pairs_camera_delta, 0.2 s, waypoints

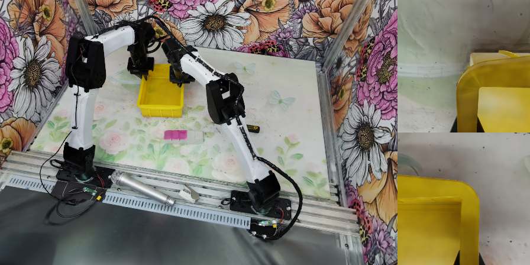R -65 -225 1113, 0 10 100, 100 0 0, 11. L -230 -233 1106, -1 48 88, 100 0 1, 11. Camera 852, 2 -56 -83

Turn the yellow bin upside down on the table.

R: position x=-2 y=-5 z=-6 rotation rx=+1.0 ry=-0.8 rz=-0.2 grip=-4 | L: position x=+0 y=+0 z=+0 grip=-11
